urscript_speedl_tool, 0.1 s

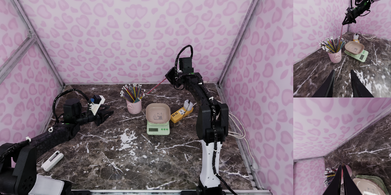R 114 671 721, -41 60 69, 63 73 -26, 5. L -200 692 502, 77 31 56, 59 0 -81, 38. Camera 886, -1 76 64, 100 2 0

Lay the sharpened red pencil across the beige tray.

speedl(in_tool([-0.027, 0.085, -0.036, -0.39, 0.14, 0.55]), a=5) # right
rq_move(255) # right
speedl(in_tool([0.000, 0.000, 0.000, 0.00, 0.00, 0.00]), a=5) # left
rq_move(149) # left
